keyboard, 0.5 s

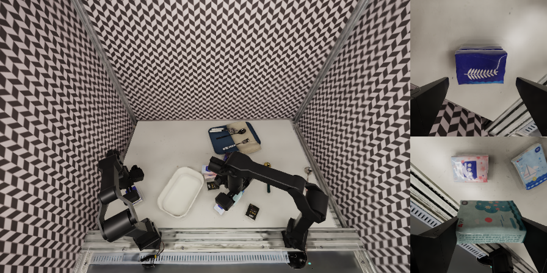R 122 731 254, 10 99 -13, 68 3 73, 63. L -369 785 302, -7 100 -5, 56 0 -83, 79. Camera 878, -1 78 63, 100 1 0

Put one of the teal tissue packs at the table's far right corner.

R> d12 r28 s7 i2 j4 x1
